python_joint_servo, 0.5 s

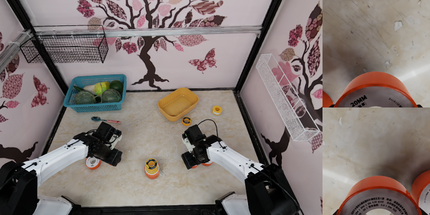R joints 25 75 41 -43 0 2, 222 -203 64, 21 9 -97, 38 -92 0, 68. L joints -27 81 48 -43 1 -3, 243 177 72, 22 -11 -97, -42 -91 1, 68. Camera -131 -61 875, 64 0 -76, -2 -100 -2
right.servo_j([0.428, 1.312, 0.722, -0.753, 0.005, 0.039])
right.gripper.move(0.068)
left.servo_j([-0.466, 1.410, 0.833, -0.746, 0.013, -0.045])
left.gripper.move(0.068)

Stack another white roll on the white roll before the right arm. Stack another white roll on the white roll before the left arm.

right.servo_j([0.180, 1.228, 0.769, -0.872, 0.002, 0.015])
right.gripper.move(0.061)
left.servo_j([-0.206, 1.248, 0.789, -0.869, -0.003, -0.052])
left.gripper.move(0.058)
